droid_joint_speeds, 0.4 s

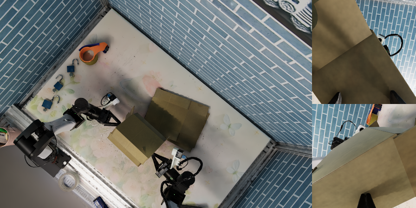R joints 6 94 43 19 -74 40, 326 -112 164, 14 98 -15, 30 -19 -94, 0. L joints -5 104 35 61 71 -90, 337 114 145, 23 -97 -6, 16 -2 99, 59. Camera 445 -27 1355, 6 5 -100, 62 -79 0

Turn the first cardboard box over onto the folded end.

[0.01, -0.02, -0.15, 0.19, 0.02, -1.18, 1.00, 0.02, 0.29, 0.13, 0.41, 0.22, 0.98, 0.35]
